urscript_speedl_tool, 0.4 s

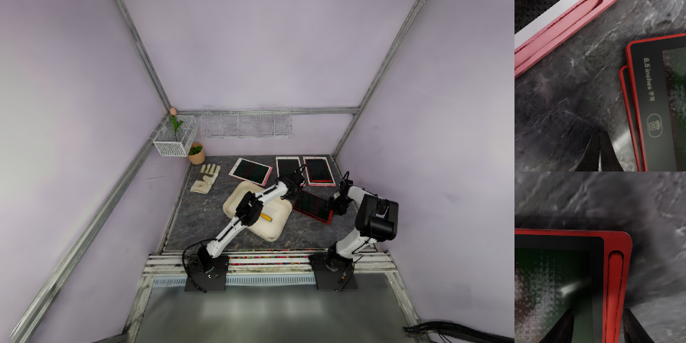R 440 857 381, -10 99 3, 87 10 -48, 45. L 225 865 488, 31 92 24, 78 -9 -62, 0. Camera 879, 0 78 63, 100 0 0

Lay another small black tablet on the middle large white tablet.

speedl(in_tool([-0.007, -0.047, 0.006, 0.01, -0.03, -0.39]), a=5) # right
rq_move(129) # right
speedl(in_tool([-0.001, -0.002, -0.001, 0.00, -0.02, -0.01]), a=5) # left
rq_move(255) # left
